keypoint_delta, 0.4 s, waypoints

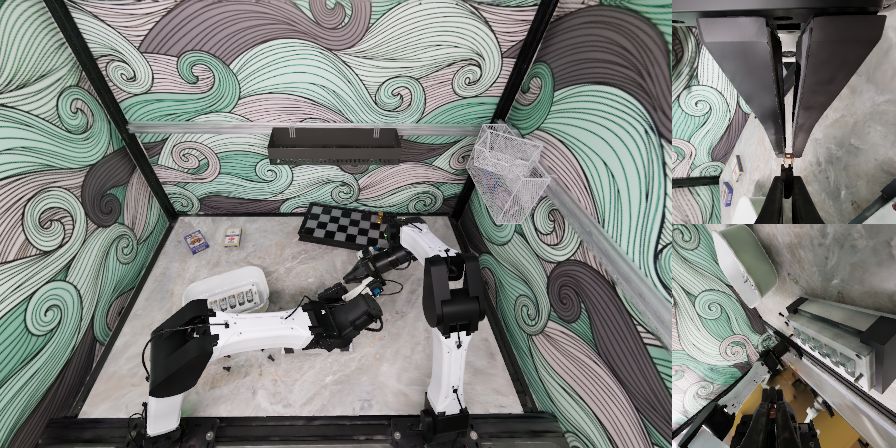R 40 692 458, -87 43 -23, 49 77 -40, 5. L 13 694 430, 0 44 90, 48 79 -39, 7. Camera 854, 1 72 69, 100 -1 0

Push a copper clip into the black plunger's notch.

R498502499502503498496494502 L501499500499495503505506497
